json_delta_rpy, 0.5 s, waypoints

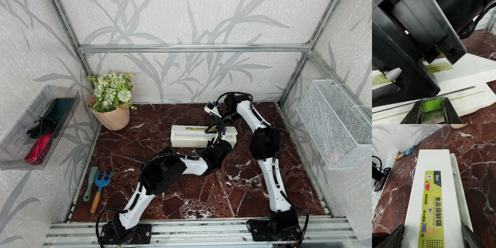R 454 -53 115, -21 85 -48, 88 -4 -47, 73. L 404 -114 91, 91 -26 -33, -28 -96 -1, 25. Camera -142 66 880, 63 -1 -77, -2 -100 0

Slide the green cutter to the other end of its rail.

{"right": {"position": {"x": -3.1, "y": 2.0, "z": -0.1}, "rotation": {"roll": 0.0, "pitch": 1.5, "yaw": 0.0}, "grip": 0.73}, "left": {"position": {"x": -7.8, "y": -54.2, "z": -1.9}, "rotation": {"roll": -0.3, "pitch": 0.7, "yaw": -0.1}, "grip": 0.16}}
